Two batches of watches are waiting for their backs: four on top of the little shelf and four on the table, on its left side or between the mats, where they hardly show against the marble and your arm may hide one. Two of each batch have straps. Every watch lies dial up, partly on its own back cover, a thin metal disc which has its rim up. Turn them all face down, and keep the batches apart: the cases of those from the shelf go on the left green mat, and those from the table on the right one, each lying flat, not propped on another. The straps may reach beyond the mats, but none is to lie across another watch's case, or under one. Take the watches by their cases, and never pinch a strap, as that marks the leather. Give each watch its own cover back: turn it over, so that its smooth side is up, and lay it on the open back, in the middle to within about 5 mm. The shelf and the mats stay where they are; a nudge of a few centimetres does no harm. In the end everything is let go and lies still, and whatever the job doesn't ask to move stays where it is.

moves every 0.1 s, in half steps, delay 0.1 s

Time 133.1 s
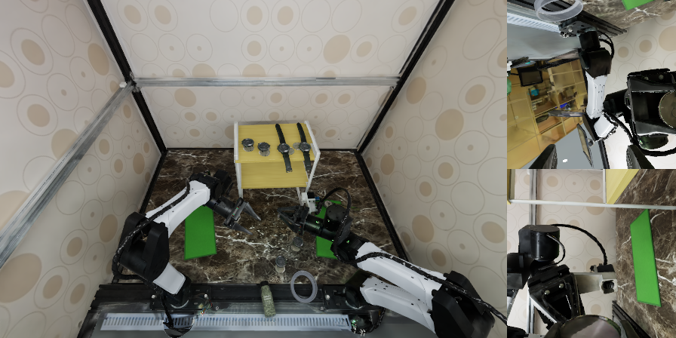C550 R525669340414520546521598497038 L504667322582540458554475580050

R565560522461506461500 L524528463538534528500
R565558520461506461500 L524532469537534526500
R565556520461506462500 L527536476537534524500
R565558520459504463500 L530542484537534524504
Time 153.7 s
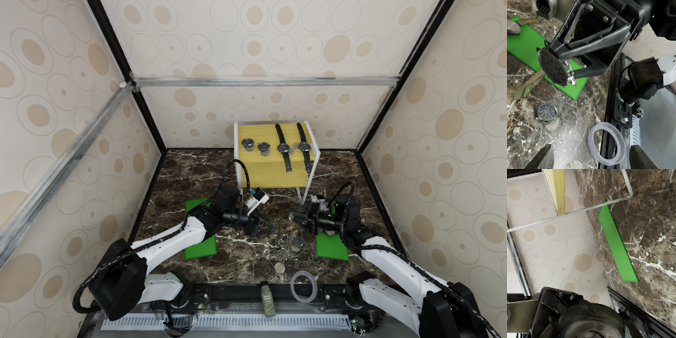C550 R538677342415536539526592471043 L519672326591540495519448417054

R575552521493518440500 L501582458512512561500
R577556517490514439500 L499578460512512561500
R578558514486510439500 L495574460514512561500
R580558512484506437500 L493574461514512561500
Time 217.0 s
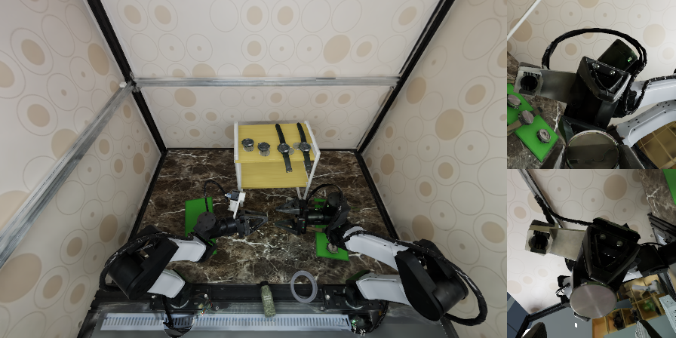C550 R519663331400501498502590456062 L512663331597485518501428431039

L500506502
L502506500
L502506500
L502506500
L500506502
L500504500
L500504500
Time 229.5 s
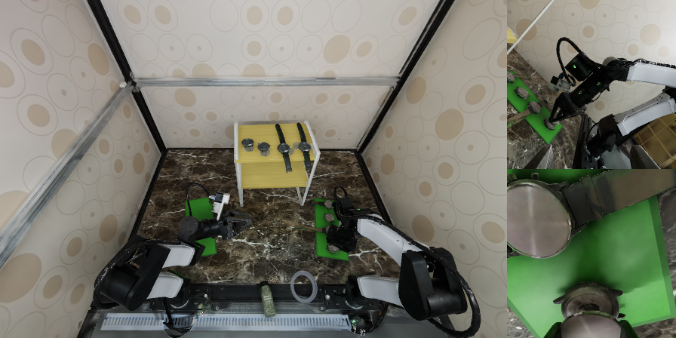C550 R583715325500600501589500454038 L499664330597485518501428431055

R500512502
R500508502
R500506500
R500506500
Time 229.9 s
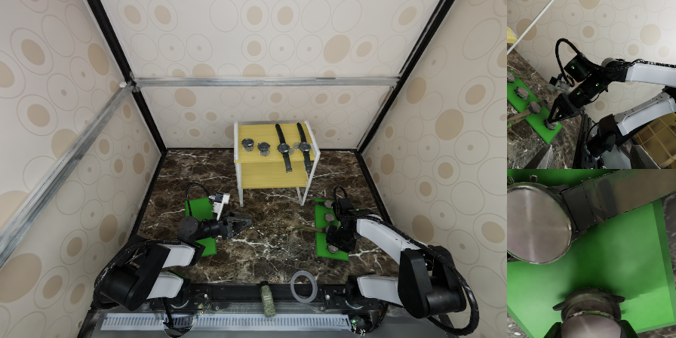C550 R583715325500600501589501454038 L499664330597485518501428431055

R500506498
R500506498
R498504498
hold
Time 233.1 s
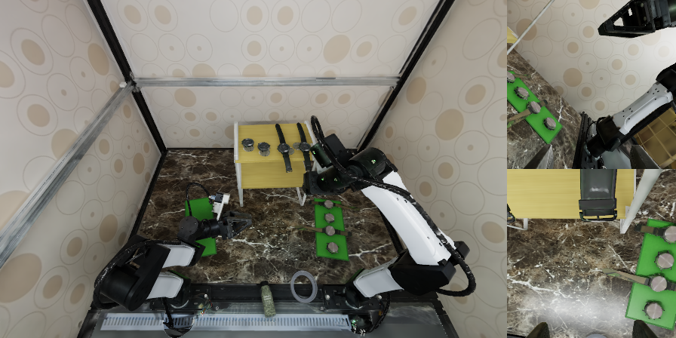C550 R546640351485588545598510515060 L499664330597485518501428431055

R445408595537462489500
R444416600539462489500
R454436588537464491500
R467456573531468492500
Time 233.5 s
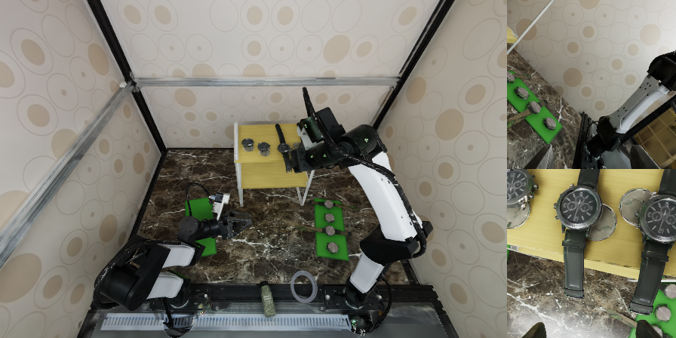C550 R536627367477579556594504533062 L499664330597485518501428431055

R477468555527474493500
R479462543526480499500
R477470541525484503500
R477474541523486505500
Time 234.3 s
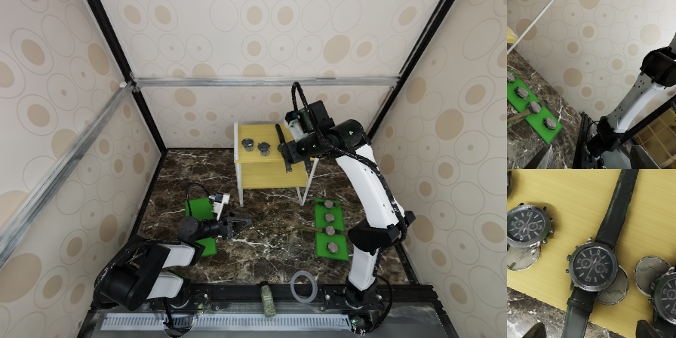C550 R532630376474577559588494546062 L499664330597485518501428431055

R491462521521496509500
R493464521519496510500
R492466519519498510500
R494458517519498510500
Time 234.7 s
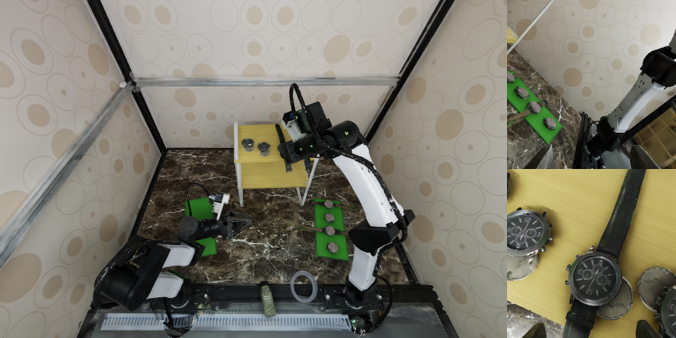C550 R531631378473576559588494547062 L499664330597485518501428431055

R496456513519498510500
R497450508519498510500
R499452508517498510500
R499454506517498510500
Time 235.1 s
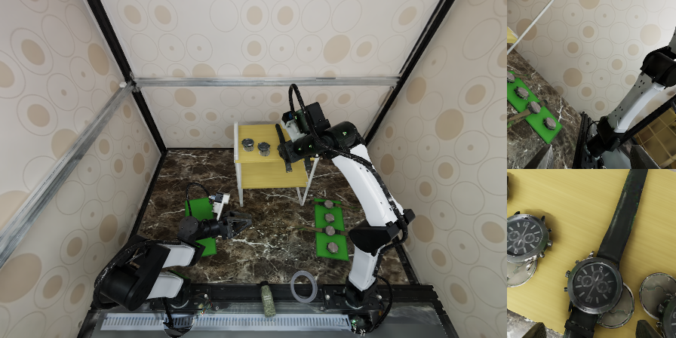C550 R530632379473576560588494548062 L499664330597485518501428431055

R499454506517498508500
R499458504515500508500
R500468504511500507500
R499482504506500503500
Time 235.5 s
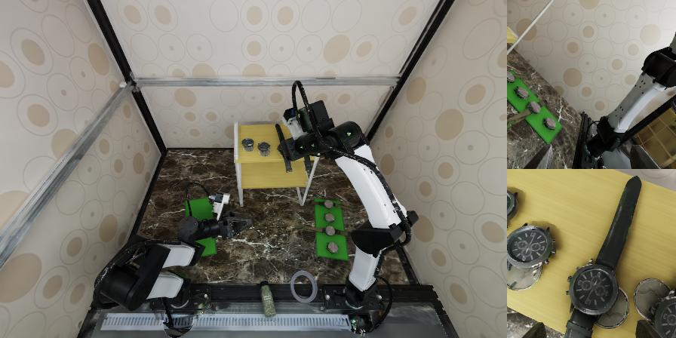C550 R530627379470571564588494548062 L499664330597485518501428431055

R499490504
R498496502
hold
R498508502
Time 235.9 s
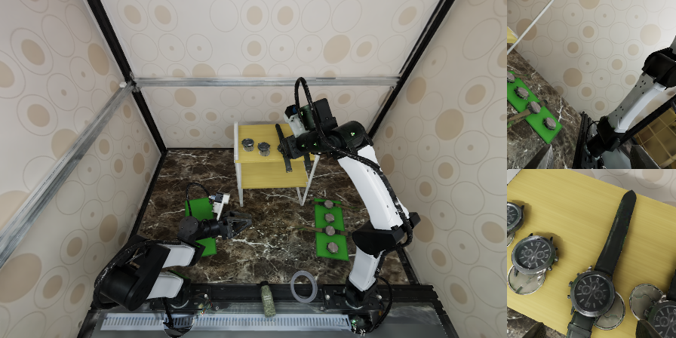C550 R530625379469569565588494548063 L499664330597485518501428431055

R498508502
R498508500
R498510500
R498512500
R500512502
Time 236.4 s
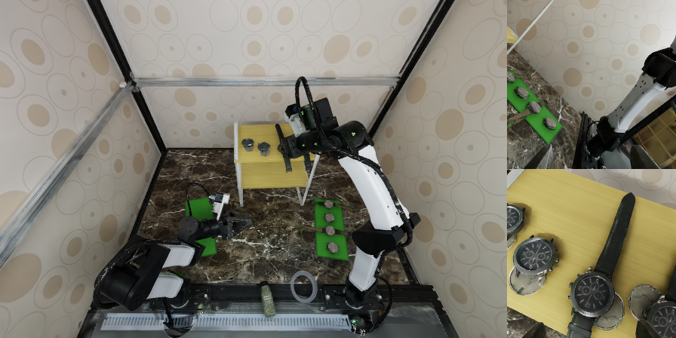C550 R530625379469569566588494548063 L499664330597485518501428431055

R500512502
R498512502
R498512500
R500510500
R502506500
R502506498
R500504498
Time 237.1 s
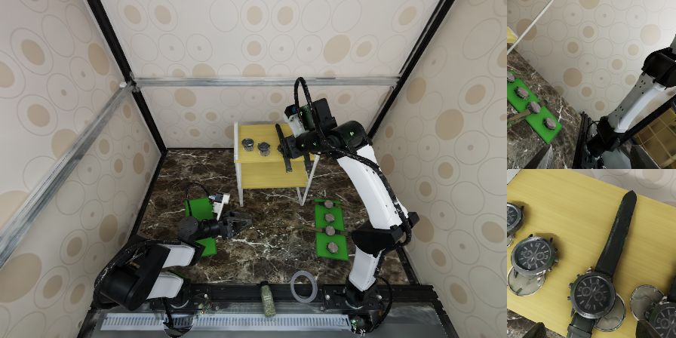C550 R530625380469570565588494548063 L499664330597485518501428431055

R500504500
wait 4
R499504504
R495510509
R494516515
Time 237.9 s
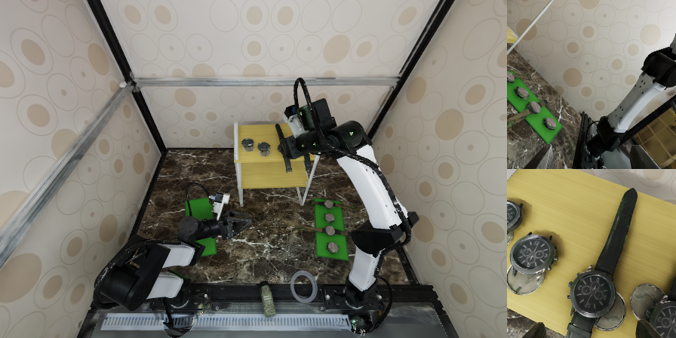C550 R530626380470570564588494548063 L499664330597485518501428431055

R491518521
R489514526
R488510530507502505500
R486508530507502505500
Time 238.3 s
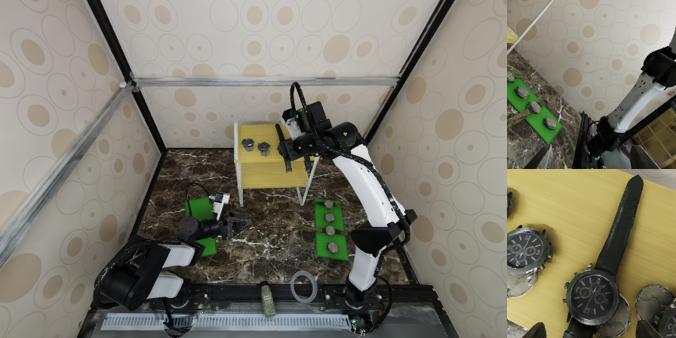C550 R529632381472573562588494548063 L499664330597485518501428431055

R487502528509502505500
R489496524509502505500
R491498521509502505500
R493500521507502505500
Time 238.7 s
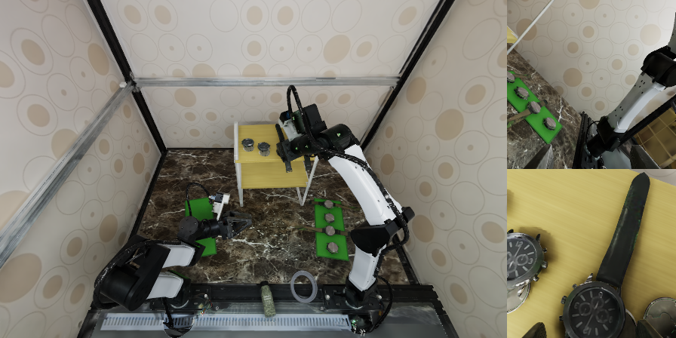C550 R528634384471572563588494547063 L499664330597485518501428431055

R492500519507500505500
R492496519507500505500
R492496519507500505500
R494496515507500505495
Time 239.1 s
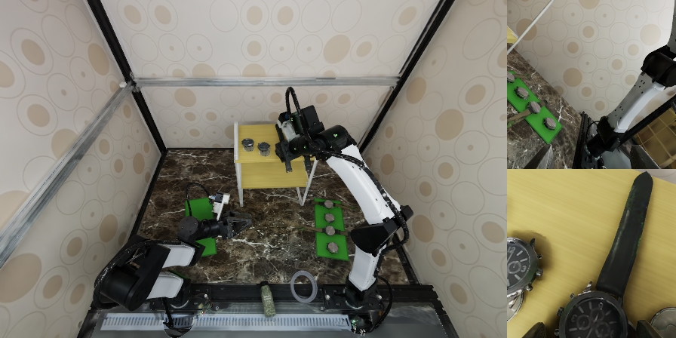C550 R527636385471572563588494547063 L499664330597485518501428431055

R496496513506500503495
R497496508504500503494
R500496504
R502496504
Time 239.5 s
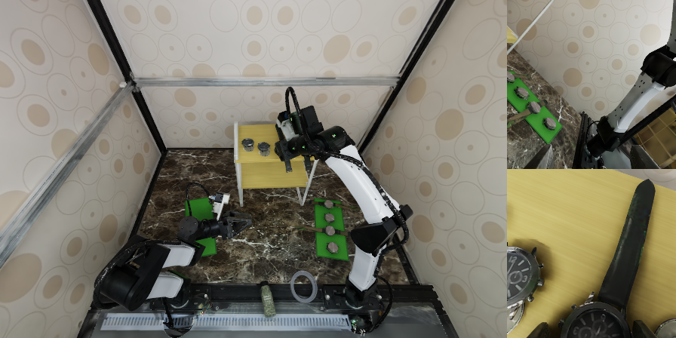C550 R526636386470571564588495548056 L499664330597485518501428431055

R502496504
R502496502
R502496500
R502496500
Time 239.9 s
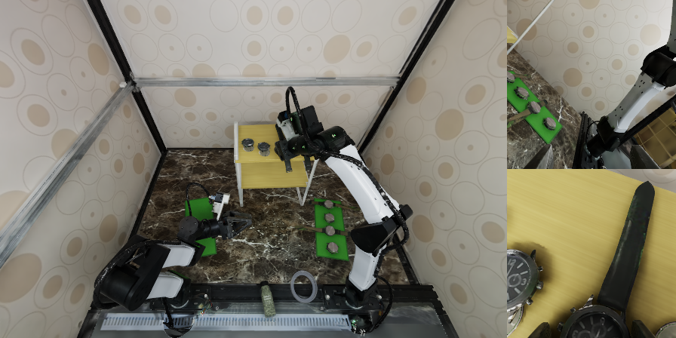C550 R526636387469570564588495547056 L499664330597485518501428431055

R504496498
R504496498
R504496498
R504496498
R504496498
R504496498
R504496498
R504496498
R504496498
R502496498
R502496498
R502496498
R502496498
R502496498
R500496498
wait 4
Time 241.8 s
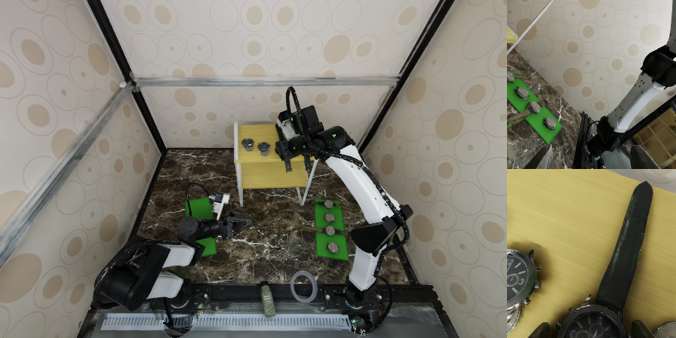C550 R527636387470570564588495547056 L499664330597485518502428431055

hold
hold
hold
R498498502
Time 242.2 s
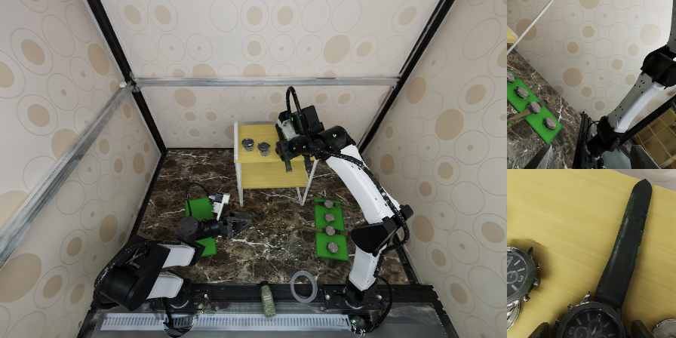C550 R527636387470571564588495547056 L499664330597485518501428431055

R498496502
R498496502502500502495
R498498502502500502495
R498498502502500500490
R498498502502500502490
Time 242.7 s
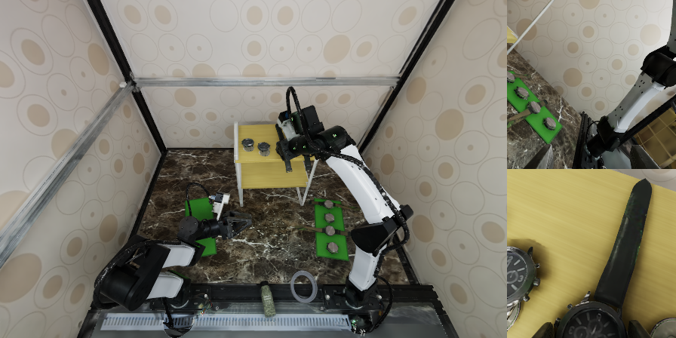C550 R527636387470571564588494547048 L499664330597485518501428431055

R498498502502500502490
R498498502502502502490
R498498502502500500495
R498498502502500500495
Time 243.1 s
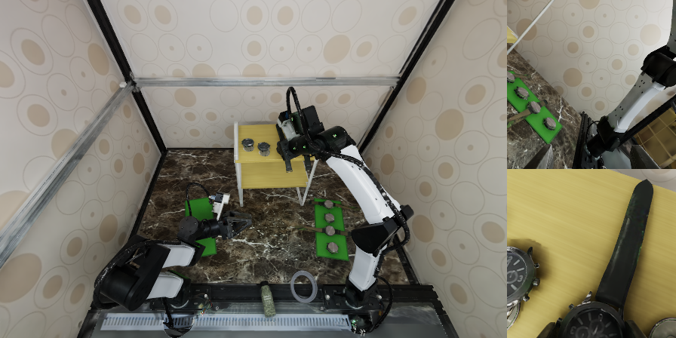C550 R527636387470571564588494547046 L499664330597485518501428431055

R498498502502500500495
R498498502500500502505
hold
hold
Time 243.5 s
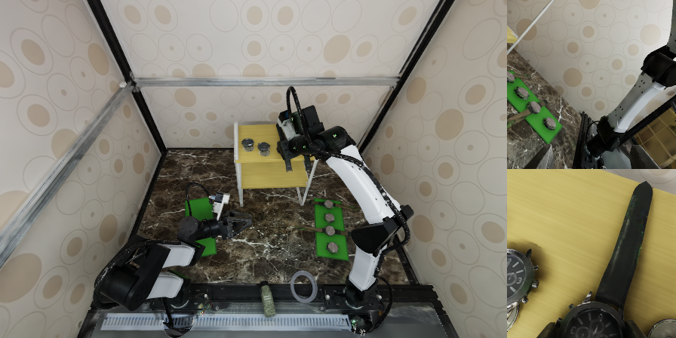C550 R527635387470570565588494547046 L499664330597485518502428431055

hold
R503486494502500502500 L504496501504498500500
R506474487504500503500 L509492505510494499500
R513448474511500507500 L513486508520486498500
R522428463515500508500 L518480512530480496500
R525414455516500512500 L518476514532476496500
R522414453516500512500 L514472516534474498500
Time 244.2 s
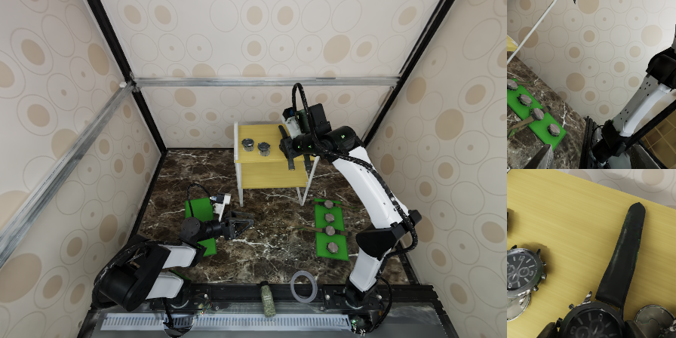C550 R530626383467564569589495546046 L501663330596483522505434425055

R517432460511500511500 L510472517530476498500
R497452446496502517500 L512468517532474498500
R479466430483502524500 L514464518532472498500
R476480432479502523500 L514466516528476499500
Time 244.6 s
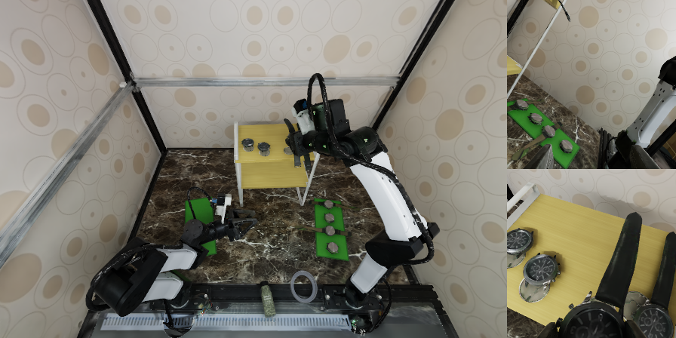C550 R531615376463558573589500546046 L503661331594480528513444418055

R473490427471504526500 L510454517530474498500
R472498421463506531500 L508446515532470500500
R478500434469504524500 L508452513526476499500
R471504431463504527500 L501448508526474501500
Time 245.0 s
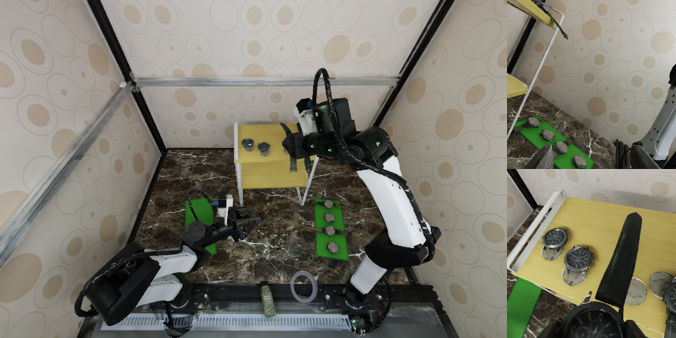C550 R526611366455559567588517544046 L505655330590475535521455413055

R471506425459506529500 L497450504527470503500
R475508441464504523500 L496456502523476503500
R466518436458504521500 L488450498525474503500
R465518430454506522500 L481456496523470507500
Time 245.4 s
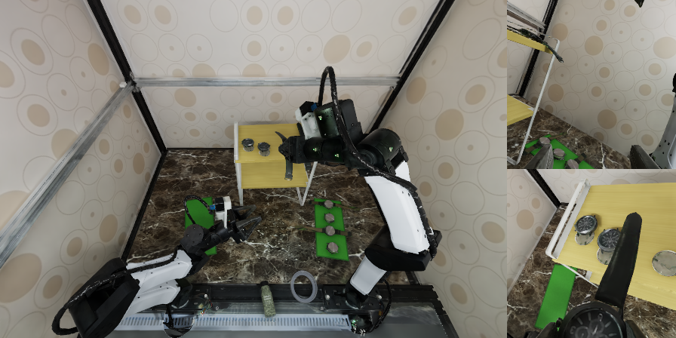C550 R524608356448560561585534539046 L503649330586472541531465412055

R467522446462506517500 L487464494519476506500
R462532440456506516500 L481462490521474507506
R462536436450508516500 L477468493519468510506
R467530448459506513500 L483478494513474510500
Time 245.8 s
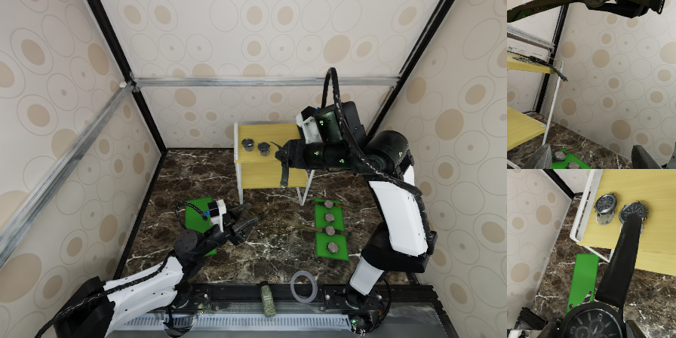C550 R519606346442562553581550530046 L500644326582469548541475412061

R465536442455506514500 L472466489517472510500
R462546436451508514500 L467468490518468512500
R469538445461506511500 L477478493514474512500
R473544461460508517500 L475472491516472512500
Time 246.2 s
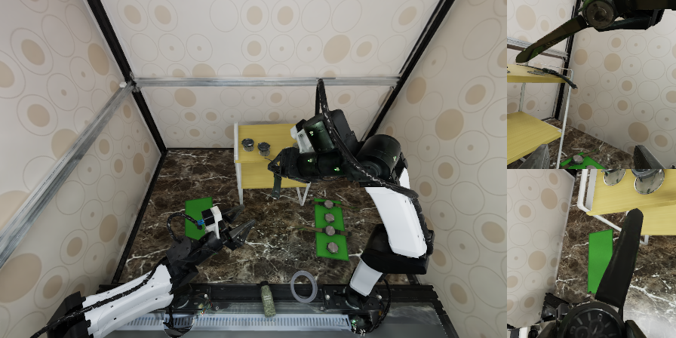C550 R514613336440569540579559517046 L495639321577466553551484415061

R474550485461512523500 L473468493516468514500
R470564500453512526500 L479460495514474512500
R463556513453512528500 L482452504511478509500
R464528517467508526500 L490464513507484507500
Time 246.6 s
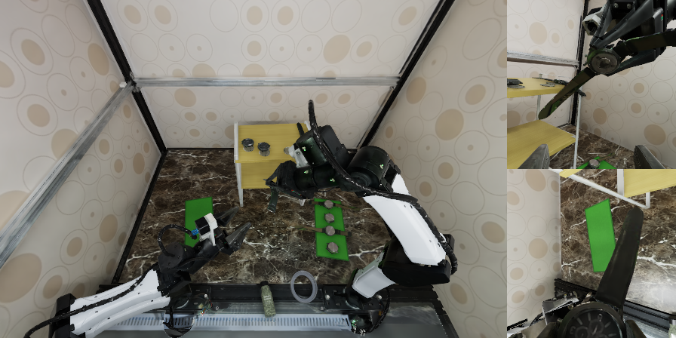C550 R513623335438572531575566497046 L493635320573466559561492421061

R461522507464506523500 L504472518503490506500
R463518496462504521500 L514476518
R469518494466502518500 L518474516
R469526492463502513500 L516468514
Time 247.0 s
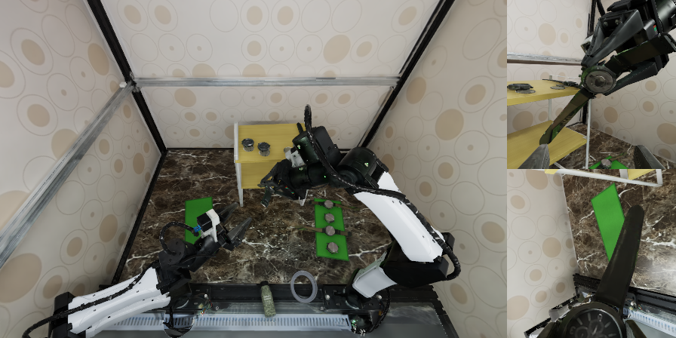C550 R509626336432569523567572484046 L494636323572471563564495424061

R470524488465502508500 L511460511507500493500
R470518486467502508500 L507450511509500489500
R472522489472502505500 L505450505509502489500
R473526491478500503500 L506448499508504487500
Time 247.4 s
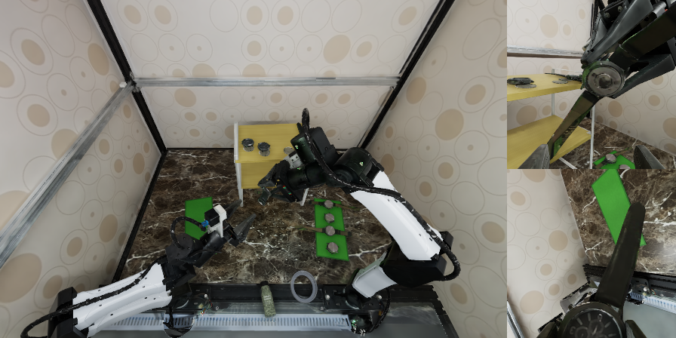C550 R508627334428568517563573473046 L496636326571473565566495425061

R473528491482500500500 L508446497508504487500
R472526489486498498500 L510448499508504487500
R474522489488498498500 L508452499509504489500
R477522493490496497500 L503454496509504489500
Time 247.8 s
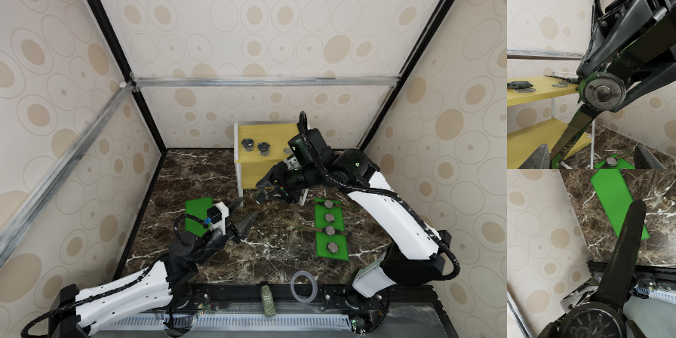C550 R506628333428568515562572469046 L498635327571473564566495425061

R482522498492498497500 L499454494509504489500
R484524500492498497500 L499454492509504489500
R484524498491496495500 L499456492509504489500
R486524498491496495500 L499456492507504489500
